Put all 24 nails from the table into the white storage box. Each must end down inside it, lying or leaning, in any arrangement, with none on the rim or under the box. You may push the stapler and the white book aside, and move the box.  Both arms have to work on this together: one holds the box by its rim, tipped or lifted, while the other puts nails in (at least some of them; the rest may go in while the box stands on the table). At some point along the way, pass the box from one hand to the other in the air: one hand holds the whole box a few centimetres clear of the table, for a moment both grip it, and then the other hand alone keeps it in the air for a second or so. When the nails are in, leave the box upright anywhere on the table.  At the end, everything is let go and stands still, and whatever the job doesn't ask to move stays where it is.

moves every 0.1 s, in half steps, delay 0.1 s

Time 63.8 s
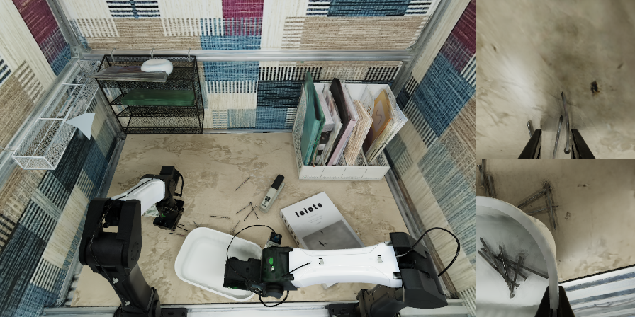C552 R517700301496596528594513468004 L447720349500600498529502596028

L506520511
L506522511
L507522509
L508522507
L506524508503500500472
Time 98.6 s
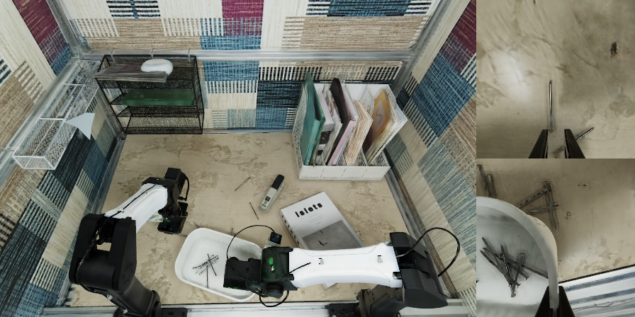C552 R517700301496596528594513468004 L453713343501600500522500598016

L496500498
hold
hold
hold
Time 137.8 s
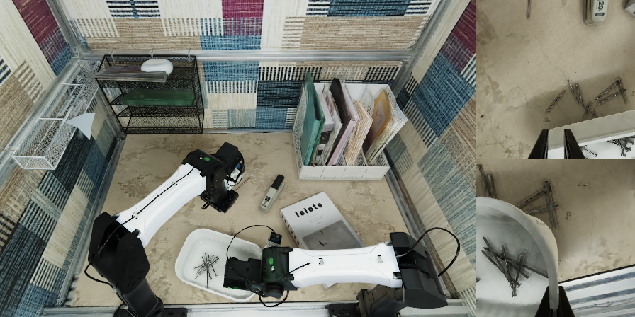C552 R517700301496596528594513469004 L491684351511598516579501439016

L564570656526518472500
L565574657526516472500
L569572659526516472500
L561572635523514477500
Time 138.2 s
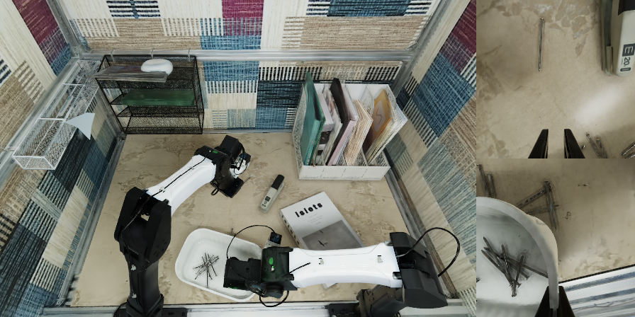C552 R517700301496596528594513469004 L497699374520595523576500435016

L552572609518512481500
L538556564512510486500
L527540537509506488500
L519514521507506489500
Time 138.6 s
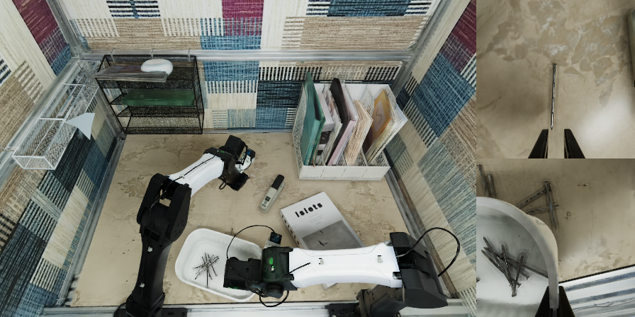C552 R517700301496596528594513469004 L503712388525593528573500432016

L514502514505504491500
L509506505502504493500
L507508502499504493500
L507508499499504493500
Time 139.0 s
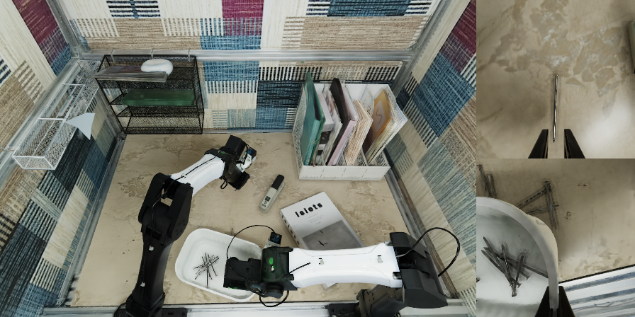C552 R517700301496596528594513469004 L504713390527591531573501432016

L506510498498504494500
L502510496
L501510494
L499510493
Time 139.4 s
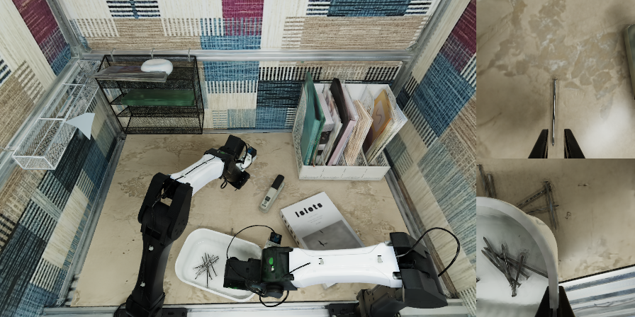C552 R517700301496596528594513469004 L505712391530590531572500431016

L499508496
L500504497
hold
hold
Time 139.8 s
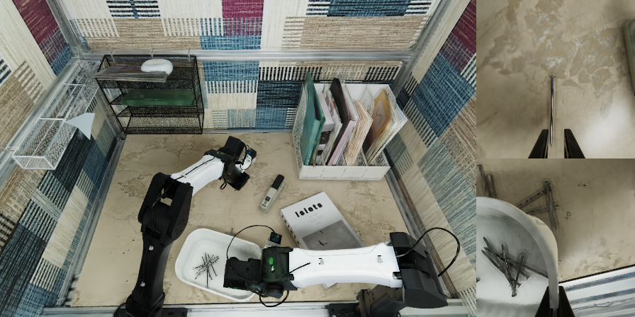C552 R517700301496596528594513469004 L505713390530591530572499430016

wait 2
L497512502
L495526507
L494536505
L494538505
L497530502
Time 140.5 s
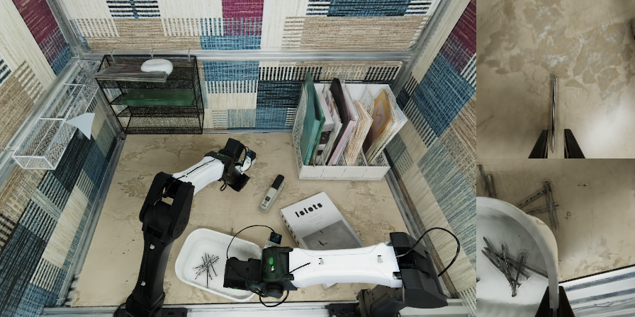C552 R517700301496596528594513469004 L504717390530591529572499431016

L502520506
L502514506
L502516506
L500518503
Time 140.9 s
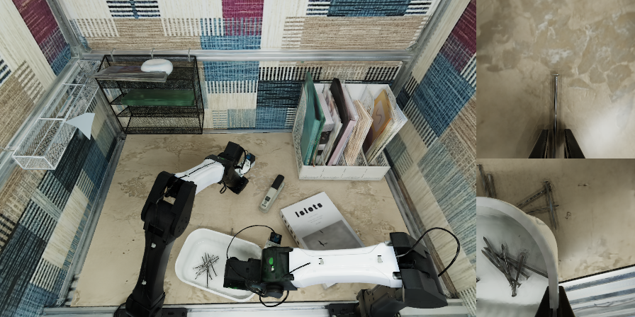C552 R517700301496596528594513469004 L504721391530591530572499431016

L497524500
L498526497
L495526494
L494526489495502504483
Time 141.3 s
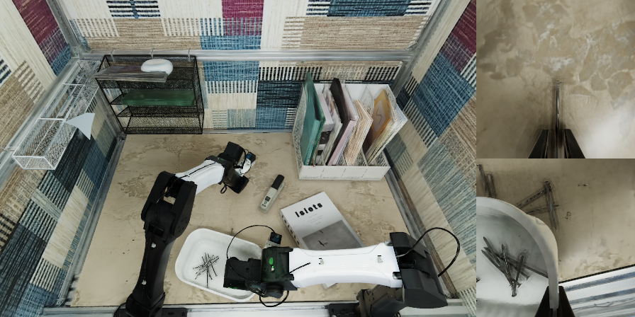C552 R517700301496596528594513469004 L505721392531589532572500430016

L493526488495502504483
L492526486492502503495
L492526483491500505500
L492526483491500505500
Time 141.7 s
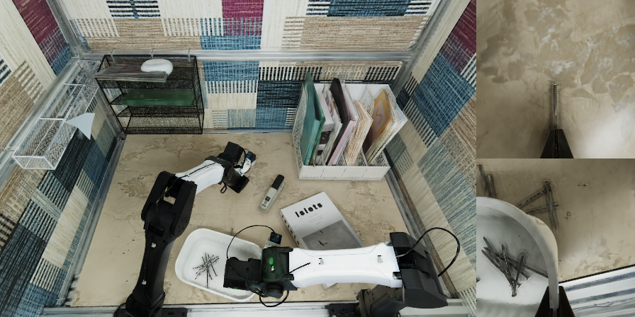C552 R517700301496596528594513469004 L505721393532589533572500430002

L492526483491500505500
L492526483491500505498
L492526483491500505498
L492524483492500503498
L492524483491500505498
L492526483491500505498
L492526483491500505498
L492524483491500505498
L492526483491500505498
L492492483491500505498
L492458483491500505498
L492420483491500505498
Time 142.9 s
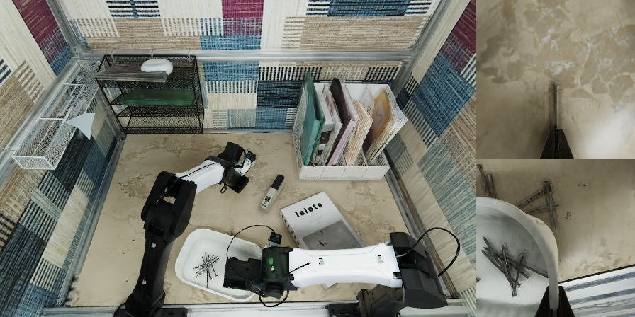C552 R517700301496596528594513469004 L505721393532589533571500430002

L494382489495500504498
L499396498
L503414508508500497498
L503432508510500497498
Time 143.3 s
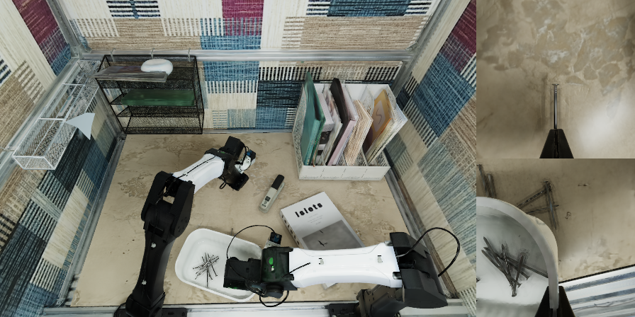C552 R517700301496596528594513469004 L504716390529592525571497430002

L506434511512500496498
L508432517515500493498
L509432518515500493499
L510432520515500493498
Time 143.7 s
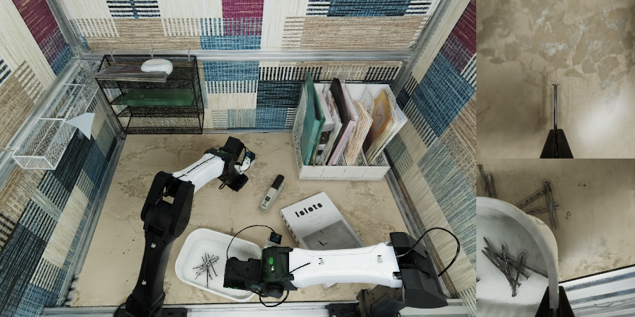C552 R517700301496596528594513469004 L503716388527593523571496430002

L509432521515500493499
L510432520517500492498
L509440518515500493499
L507462512509500495498
L503490508
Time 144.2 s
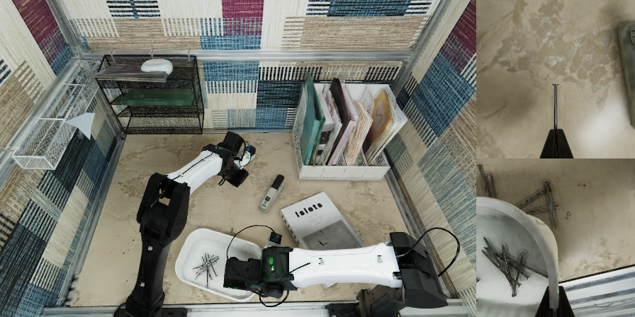C552 R517700301496596528594513469004 L504708391530591529571498430002

L498512501
L498518497
L499518496
L499518496
L499518496
L498518497
L498518497
L499518496
L500516497
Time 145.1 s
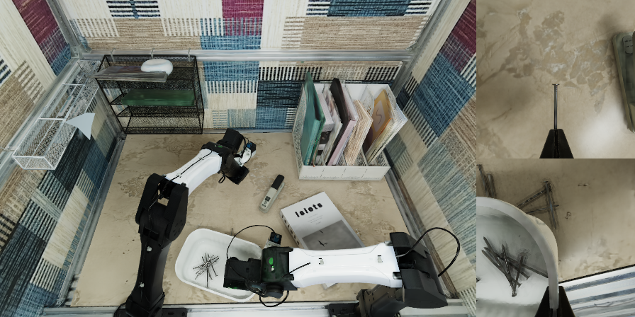C552 R517700301496596528594513469004 L504706392531590530571499430002

L499512498
L500506500
hold
hold
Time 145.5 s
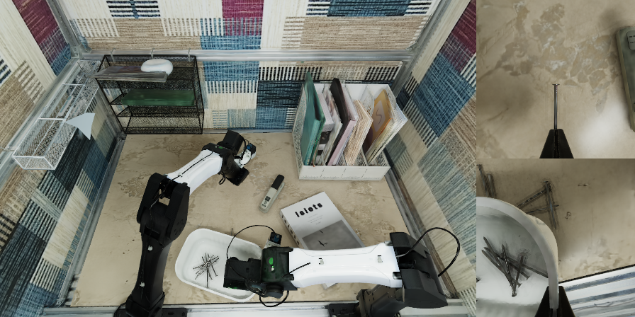C552 R517700301496596528594513469004 L504708391530591529571499430002

hold
L499474496
L499450493
L495394481500500503498
L493338475498500504498
L478332433498500504498
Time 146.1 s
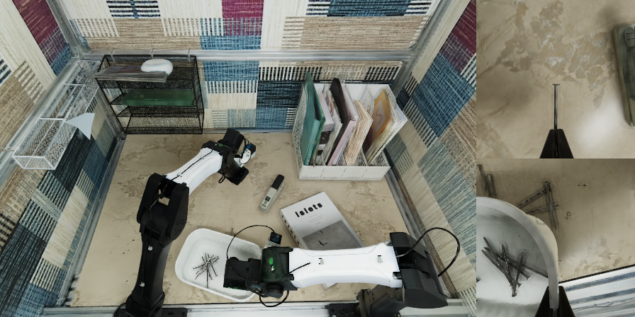C552 R517700301496596528594513469004 L503706390529592527571498430002

L461354386496500508498
L441414325486500514498
L438452307484498515498
L435476307484496515498
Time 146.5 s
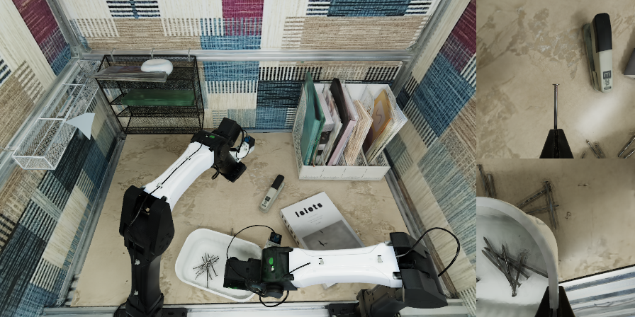C552 R517700301496596528594513469004 L499685375528593525570498428002

L435482314488496514498
L437478323491496515498
L437478323493494513498
L434480323493494513498
